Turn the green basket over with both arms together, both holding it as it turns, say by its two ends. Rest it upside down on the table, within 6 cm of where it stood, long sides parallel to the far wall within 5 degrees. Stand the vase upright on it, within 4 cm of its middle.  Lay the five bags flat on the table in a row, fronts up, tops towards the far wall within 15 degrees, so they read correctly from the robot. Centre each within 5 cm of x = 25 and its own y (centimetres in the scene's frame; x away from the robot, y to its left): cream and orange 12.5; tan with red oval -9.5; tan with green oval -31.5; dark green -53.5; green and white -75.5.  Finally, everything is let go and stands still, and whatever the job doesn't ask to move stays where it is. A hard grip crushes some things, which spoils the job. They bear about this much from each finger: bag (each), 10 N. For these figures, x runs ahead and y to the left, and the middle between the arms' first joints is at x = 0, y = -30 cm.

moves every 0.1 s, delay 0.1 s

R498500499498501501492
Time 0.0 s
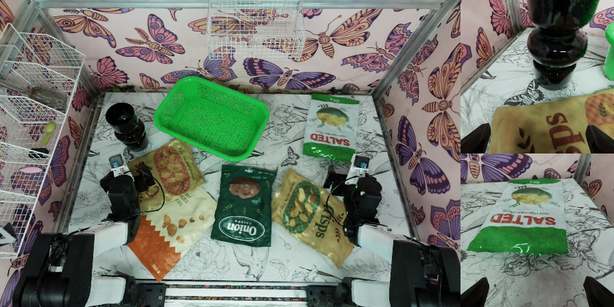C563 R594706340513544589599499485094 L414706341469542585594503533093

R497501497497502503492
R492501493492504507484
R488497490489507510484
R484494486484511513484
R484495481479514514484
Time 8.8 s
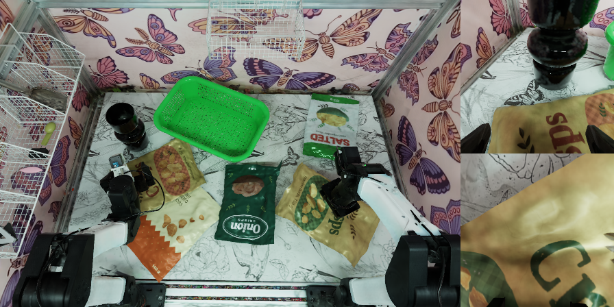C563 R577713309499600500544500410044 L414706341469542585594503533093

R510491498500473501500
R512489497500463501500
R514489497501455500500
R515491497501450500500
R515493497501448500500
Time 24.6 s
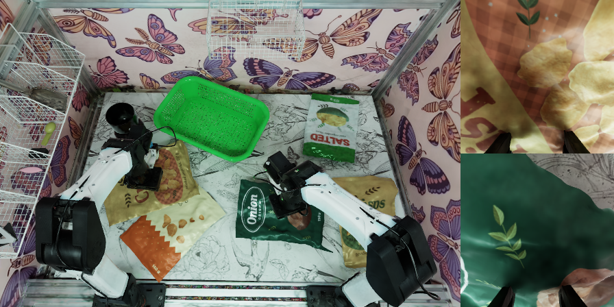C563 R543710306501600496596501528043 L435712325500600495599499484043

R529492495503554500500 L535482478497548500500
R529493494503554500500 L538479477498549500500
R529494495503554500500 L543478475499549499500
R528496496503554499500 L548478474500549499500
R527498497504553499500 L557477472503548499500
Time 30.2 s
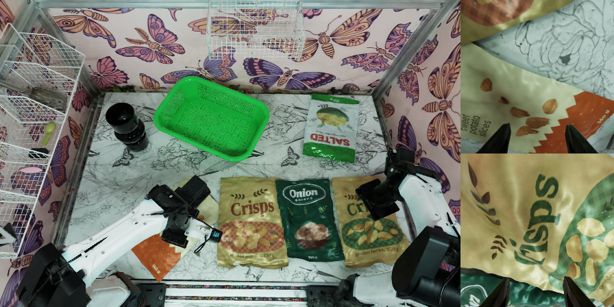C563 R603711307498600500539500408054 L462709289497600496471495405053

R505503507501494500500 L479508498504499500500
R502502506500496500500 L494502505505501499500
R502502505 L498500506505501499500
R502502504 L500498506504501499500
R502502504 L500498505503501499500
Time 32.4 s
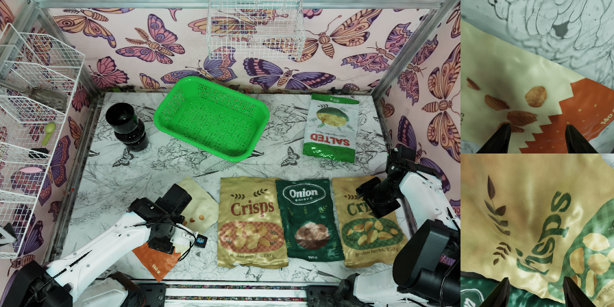C563 R605712309498600500546501411054 L454715288497600500473500404053

L499512501
L499512501
L499513500
L499513501
L499513501
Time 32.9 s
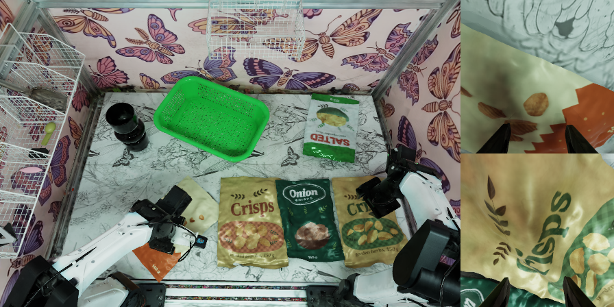C563 R605712309498600500546501411054 L453719288497600500472500404053

L500513501
L500513501
L499513500
L499511500
L499508500
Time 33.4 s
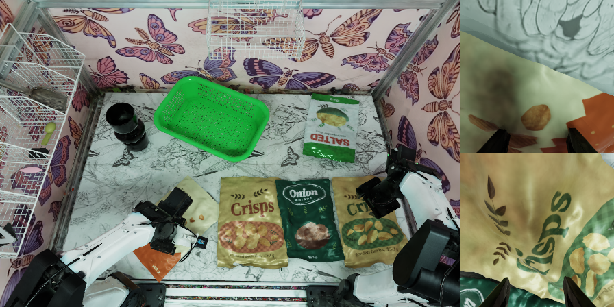C563 R605712309498600500546501411054 L453722288497600500472500404053

L500505501
L499504500
L499504499
L499503499498500500491
L499502500499500500491
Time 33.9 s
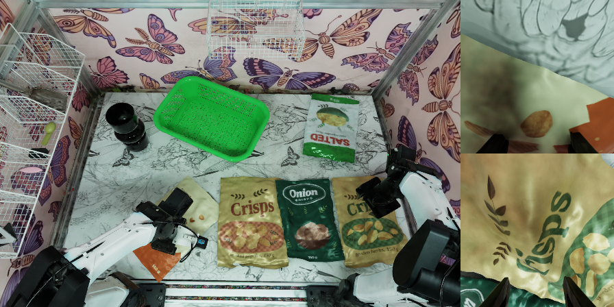C563 R605712309498600500546501411054 L453724288497600500473499404051

L500500500499500500495
hold
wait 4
L500500500
hold
hold
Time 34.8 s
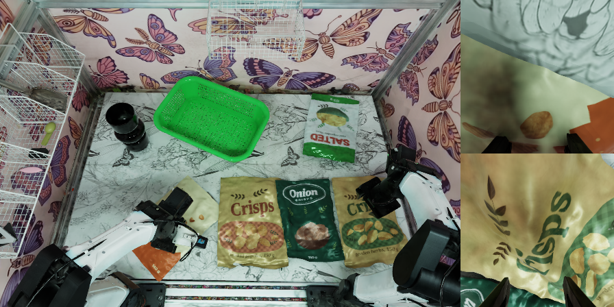C563 R605712309498600500546501411054 L453724288497600499473498404046

hold
L498499500
L497498500
L493492500
L490486499
L489476499
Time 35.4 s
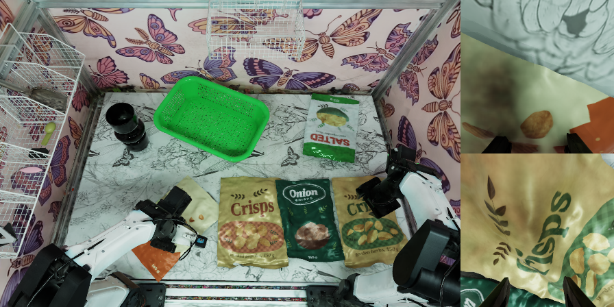C563 R605712309498600500546501411054 L452724288497600498473497404046

L492467500
L496468502503501500500
L496474500
L496485497
L496490498
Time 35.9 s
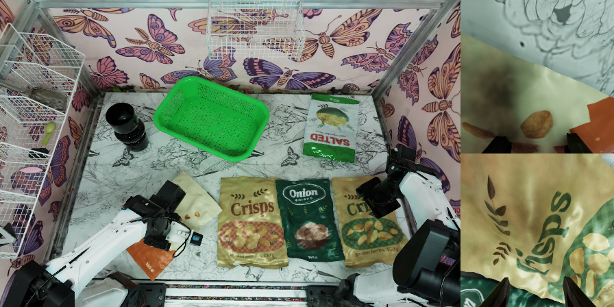C563 R605712309498600500546501411054 L450715288498600498473497404046

L498492501
L499493503503500500500
L500493505504500500500
L500493505504500500500
L500494505504500500500
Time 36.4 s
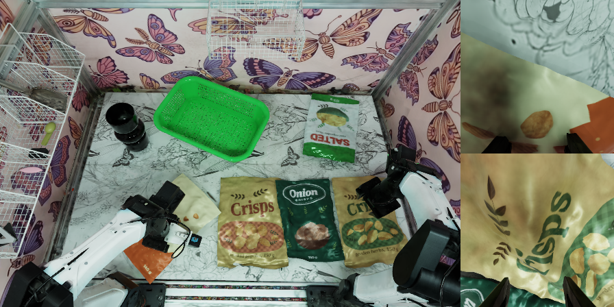C563 R605712309498600500546501411054 L450714287497600497473496404046

L500496503
hold
hold
hold
hold
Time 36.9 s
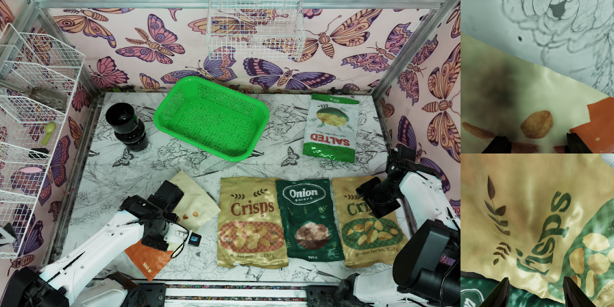C563 R605712309498600500546501411054 L449713288496600499472498404046

hold
L498498502500496499500
L495496504500493500500
L486491508500483499500
L478487512500474499500
L457486515499465500500
L443486514498460500500
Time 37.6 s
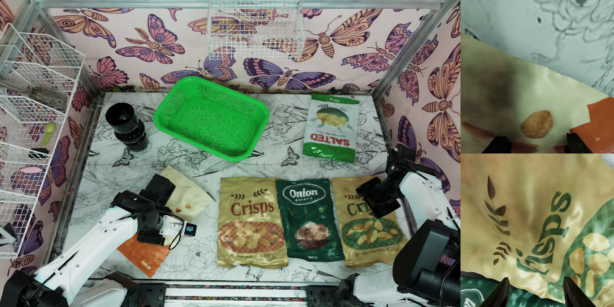C563 R605712309498600500546501411054 L444710292497600500490500400046

L429493509498462500500
L424498504498467500500
L429515500498476499500
L436528500498484499500
L462540501499494499500
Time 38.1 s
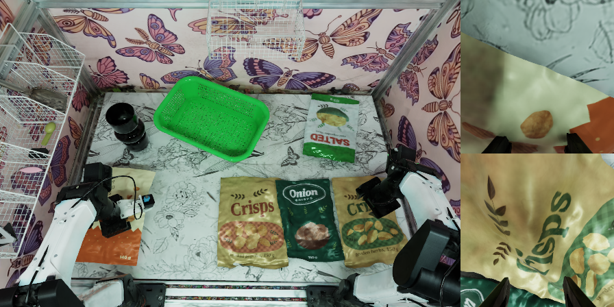C563 R605712309498600500546501411054 L415708296498600498543499410046

L484546502
L499537502501505500500
L500526504502504500500
L500515505502503500500
L501511503
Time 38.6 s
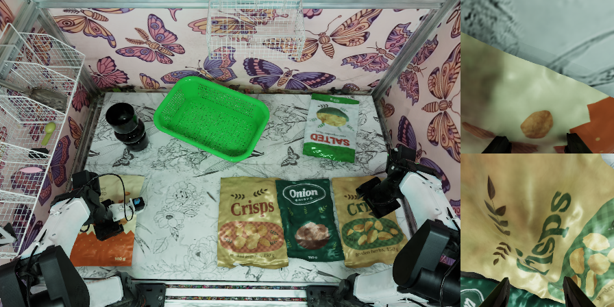C563 R605712309498600500546501411054 L407720296498600497547499412046

L502510499
L503510497
L503509496
L504509495
L504508495
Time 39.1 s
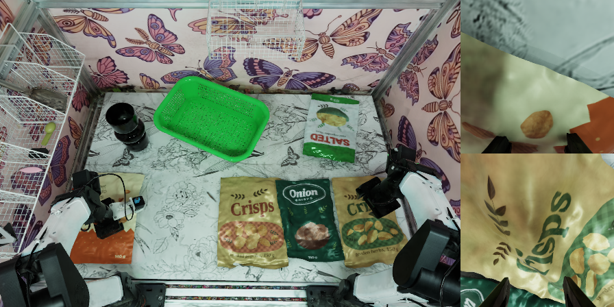C563 R605712309498600500546501411054 L407721297497600499546500411046

L503505497
L502502500
hold
hold
hold
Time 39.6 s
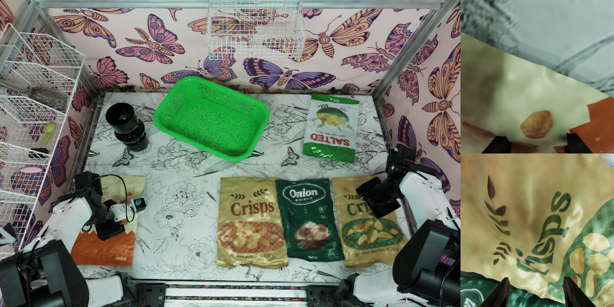C563 R605712309498600500546501411054 L407722296498600497545499411046

hold
L501500499500499499507
L501500499500499499507
L500500499500500500505
hold
hold
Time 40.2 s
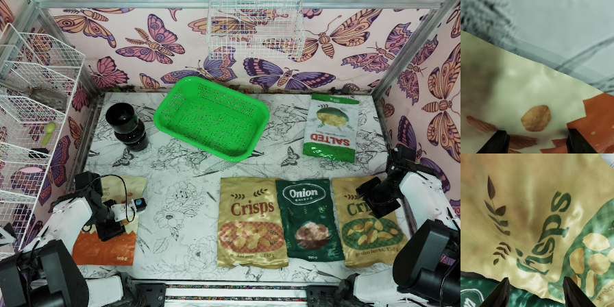C563 R605712309498600500546501411054 L408722296499600497545498411053

hold
L499496500
L499492500
L503478500499498501500
L506465501498497501500
L525459506495491502500
L544462506491484503500
L564471501488479503500
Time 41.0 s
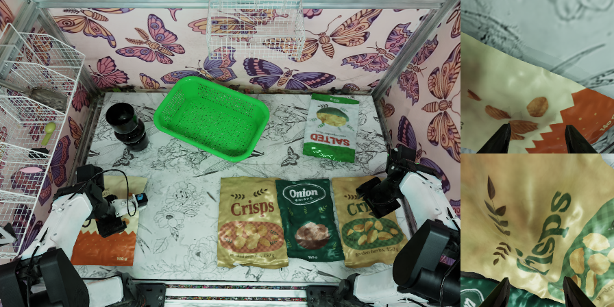C563 R605712309498600500546501411054 L413714299498600496545497411053

L571476497486474503500
L573482496487471503500
L575485498489469503500
L577489498493468503500
L578491499495467504500
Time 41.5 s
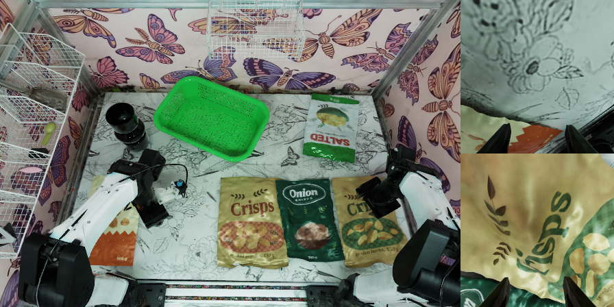C563 R605712309498600500546501411054 L444707300497598483560488421053

L579494500498466504500
L580496503500466505500
L580499504503464505500
L580500505505463505500
L580503505508459504500
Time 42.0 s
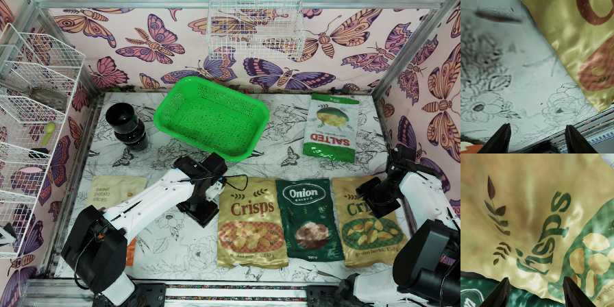C563 R605712309498600500546501411054 L478707298497598481581491442053

L581506507511457503500
L571510508512456503500
L560512510512457503500
L537509512511464503500
L522505513509472503500
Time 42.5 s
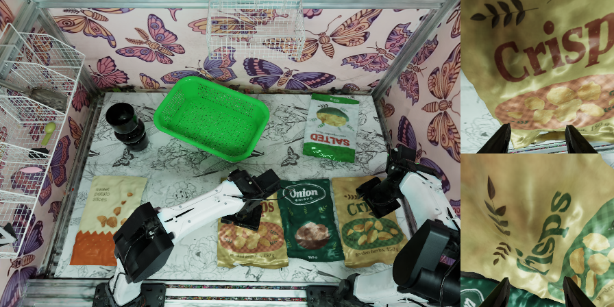C563 R605712309498600500546501411054 L508711296500599489598497479053

L509500512508482502500
L505498512507489502500
L501499511505493502500
L501499510505495501500
L501499510504497501500
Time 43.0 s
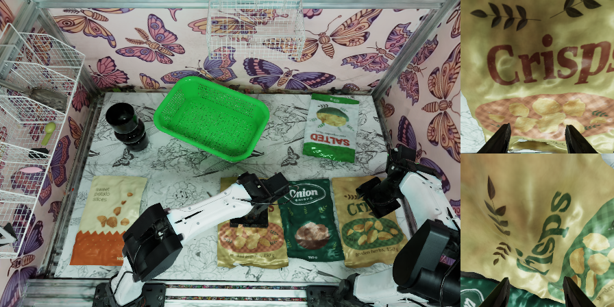C563 R605712309498600500546501411054 L512712297500600492600499497053

L501499510504497501500
L501499508504498501500
L500500505503499501500
L499500503
hold
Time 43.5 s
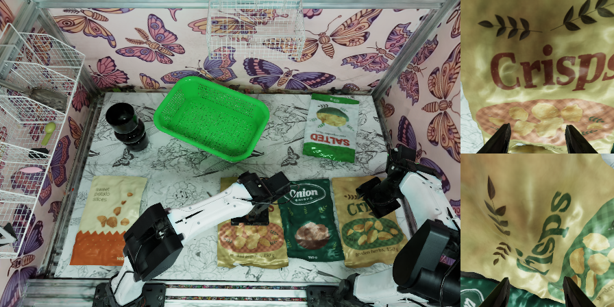C563 R605712309498600500546501411054 L512712299500600496600500500053

hold
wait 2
R500503500 L501503499
R500505500 L501506498
R500508499500501500500 L501508497
R500511498 L499510496
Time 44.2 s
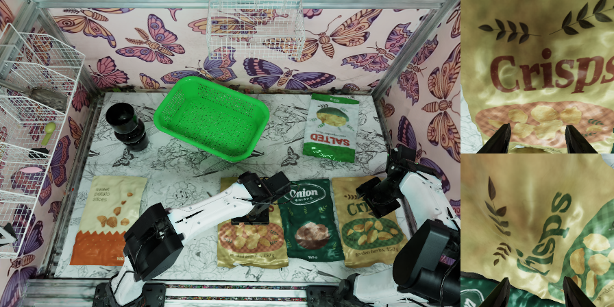C563 R605712310499600500546501411054 L513712299500600497600500500053

R500513496 L498512494
R500515495 L497514492
R500514495499502501500 L497514492
R500514495 L497514492
R499512496 L497512493
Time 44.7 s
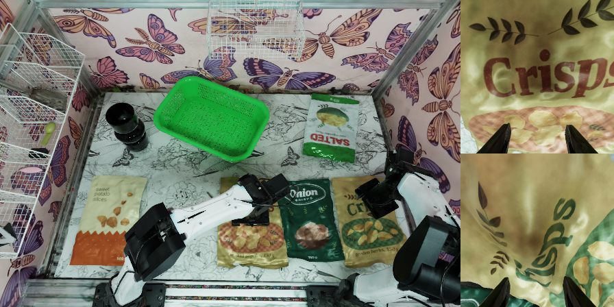C563 R605716310499600501545501411054 L513715299501600498600499500053

R498512496 L498512494
R498512496 L498513494
R498513496 L497515494
R498514496 L496515494
R498514496 L496515494
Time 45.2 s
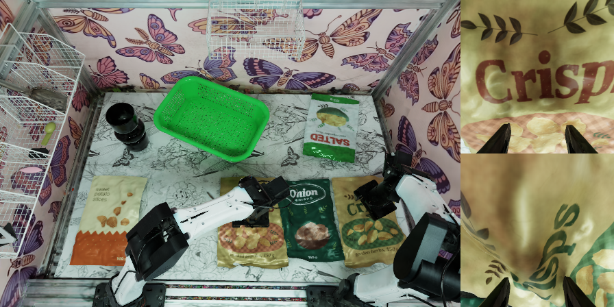C563 R606719310499600501545501411054 L513718299501600498600499500053

R497514495 L497514494
R498514495 L497515495
R498514496 L497515495
R498512496 L496513494
R498508496 L496509494
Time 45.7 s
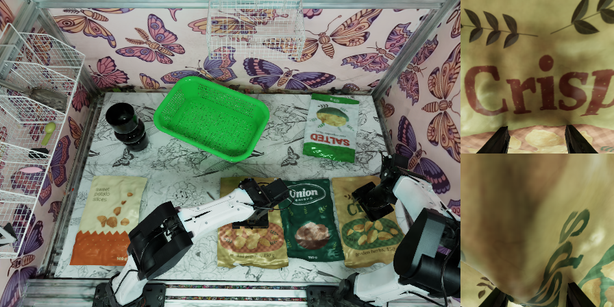C563 R606723310499600501545501411054 L513722299501600498600499500053

R498506496 L496507494
R498504495 L497505494
R497504495 L496505494
R497505494498501501490 L496505494498501502489
R497504495498501501490 L496505494498501502489
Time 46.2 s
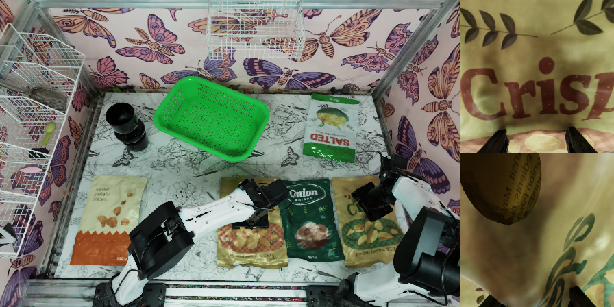C563 R606724310499600501545501411052 L513723299501600498600499500051

R498502497499501500494 L496505494498501502493
R498502498 L496504495
R499502498 L496504495
R500500500500500500500 L500500500500500500500
hold
L500499500
L500498500
L500497500
L500496501
L500495501
L500495501
L500495501500500500505
L500495501500500500505
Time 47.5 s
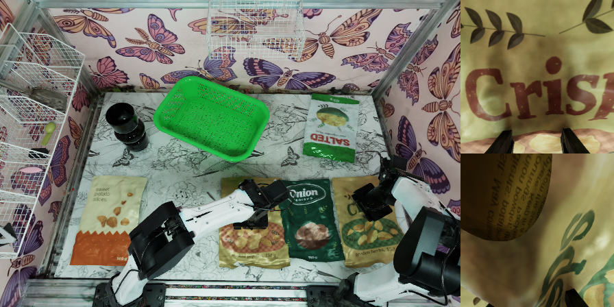C563 R605724309499600501545501411045 L513723299501600498600499500043

L500495501
L502495502
L503495503
L503495503
L504496503501500498494
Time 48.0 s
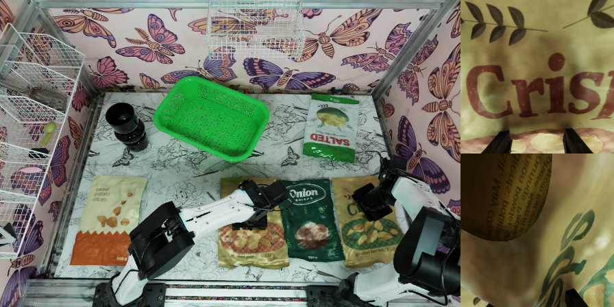C563 R605724309499600501545501411045 L512723298499600497600501500047

L503497503501500498494
L503497503
L503497503
L502498502
L502498502
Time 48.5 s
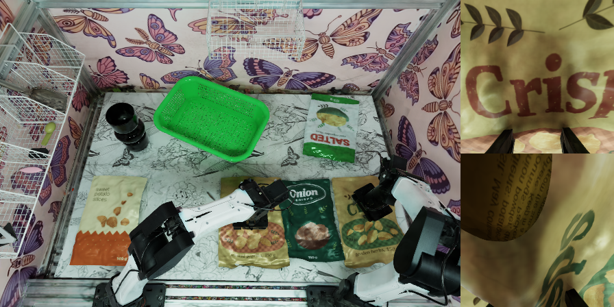C563 R605724309499600501545501411045 L513722298500600497600500500042

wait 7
R500495500 L498498499
R500490500 L497498499
R500478501 L493491499
R500466501 L490485499
R501463502 L488475498
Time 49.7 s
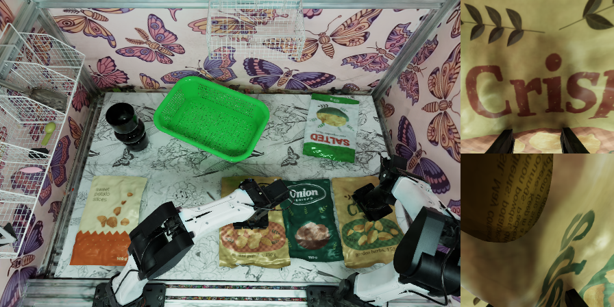C563 R605723309498600499545500411045 L513722299501600498600499499042

R502464503 L486468498
R501474502 L488471498
R500482500 L491475498
R500486502 L493483499
R501486504503500499500 L493489498
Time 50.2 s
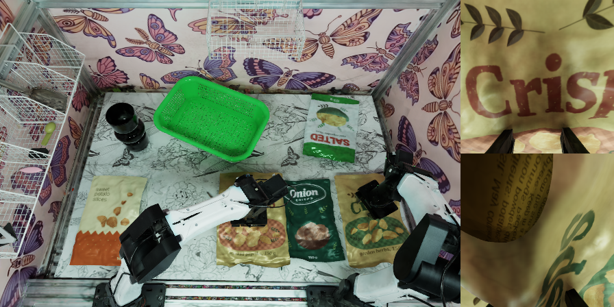C563 R605717308498600498545499411045 L512714299502600498600498499042

R502486505504500499500 L494492499
R502486506504500499500 L495492500
R502488506504500499500 L496492500
R501492504 L497492501
R500497501 L497493501
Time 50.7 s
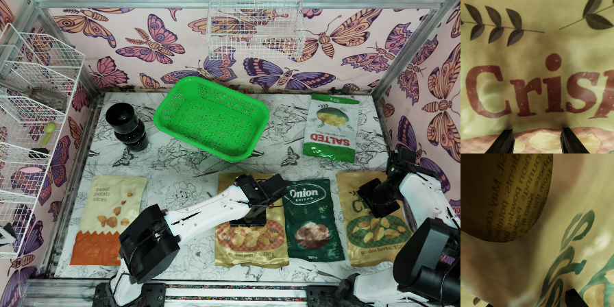C563 R606714309499600501545501411045 L511713298500600497600500499042

L498495501
L499498500
hold
hold
hold
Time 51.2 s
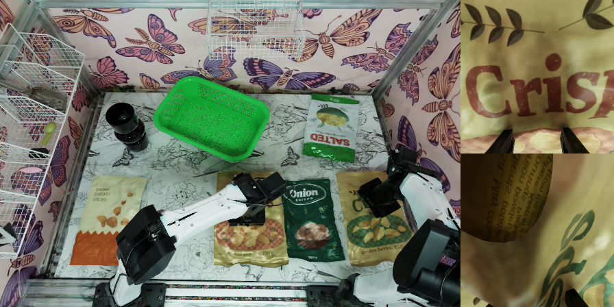C563 R605713309498600501545502411045 L510711298501600498600499499042

R497500501 L497500500
R493499501 L494498500
R477495502 L478494501500502501500
R460491503500499499500 L462490501499504501500
R438489502499498500500 L439491500499505501500
R427490499 L426492500498506501500
R422494495496502501500 L420498499498505501500
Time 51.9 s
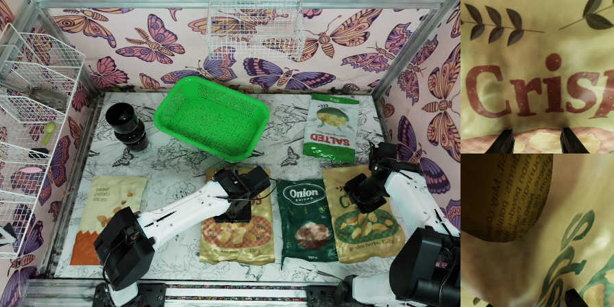C563 R591710312499600503551503414045 L497706300501600498600499498042

R421497494495504501500 L422501500499504500500
R422498495495505501500 L424507499500502501500
R422500496495506501500 L425509498500501500500
R422505494494506500500 L432521498501501500500
R422508492494507499500 L438533498501501500500
